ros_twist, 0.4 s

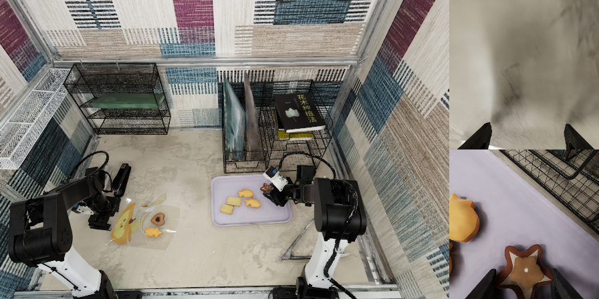R 389 -244 16, 48 57 -66, 76 -64 0, 52. L 275 368 21, 0 3 -100, 99 -13 -1, 70. Camera -123 -68 909, 63 0 -77, -2 -100 -2

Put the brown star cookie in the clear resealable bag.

right_twist: {linear: {x: 0.000, y: 0.000, z: 0.014}, angular: {x: -0.01, y: 0.00, z: 0.00}}
right_gripper: {position: 0.011}
left_twist: {linear: {x: 0.000, y: 0.000, z: 0.000}, angular: {x: 0.00, y: 0.00, z: 0.00}}
left_gripper: {position: 0.070}
